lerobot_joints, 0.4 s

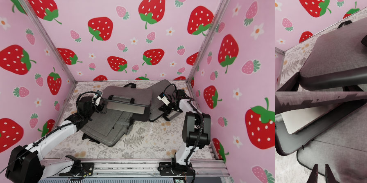R joints -7 102 68 -41 -41 -47, 378 -247 91, 29 63 -72, 74 -62 -24, 15. L joints -22 73 47 -1 -15 19, 388 198 204, 89 -9 -44, -28 -88 -39, 71. Camera -92 -88 879, 63 1 -78, 0 -100 -2
{"right_j1.pos": -7.5, "right_j2.pos": 102.0, "right_j3.pos": 68.1, "right_j4.pos": -40.9, "right_j5.pos": -41.4, "right_j6.pos": -47.2, "right_grip.pos": 16, "left_j1.pos": -21.6, "left_j2.pos": 73.2, "left_j3.pos": 46.9, "left_j4.pos": -0.7, "left_j5.pos": -14.8, "left_j6.pos": 18.9, "left_grip.pos": 77}

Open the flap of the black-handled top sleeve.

{"right_j1.pos": -5.3, "right_j2.pos": 95.6, "right_j3.pos": 61.3, "right_j4.pos": -30.8, "right_j5.pos": -36.3, "right_j6.pos": -26.2, "right_grip.pos": 17, "left_j1.pos": -21.0, "left_j2.pos": 77.0, "left_j3.pos": 56.0, "left_j4.pos": -2.9, "left_j5.pos": -13.0, "left_j6.pos": 21.3, "left_grip.pos": 76}
